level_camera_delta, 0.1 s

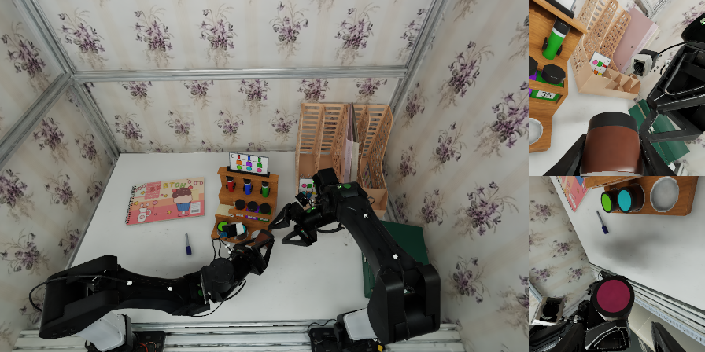R 39 668 360, -79 61 -6, 60 75 -27, 58. L -3 698 352, 63 10 77, 64 -64 -43, 44. Camera 873, 0 76 65, 100 0 0

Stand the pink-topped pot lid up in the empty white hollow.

R475514508502504500501 L500500500500500500456
